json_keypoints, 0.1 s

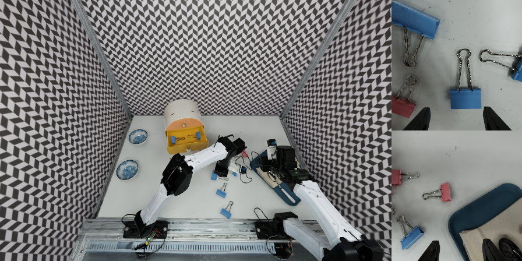R 295 -276 152, 70 7 -71, 10 -99 0, 46. L 268 -65 74, 3 -1 -100, -95 32 -3, 55. Camera -103 64 880, 63 1 -78, 1 -100 -1
{"right": {"points": [210.8, -284.6, 237.5, 291.6, -243.0, 152.5, 298.4, -308.8, 152.4]}, "left": {"points": [264.2, -63.5, 193.9, 232.4, -53.2, 72.7, 303.3, -77.1, 75.3]}}

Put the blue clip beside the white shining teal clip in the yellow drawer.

{"right": {"points": [210.7, -284.6, 237.4, 291.5, -242.9, 152.4, 298.3, -308.8, 152.3]}, "left": {"points": [257.0, -63.3, 179.8, 221.5, -49.1, 59.9, 293.3, -74.1, 59.7]}}
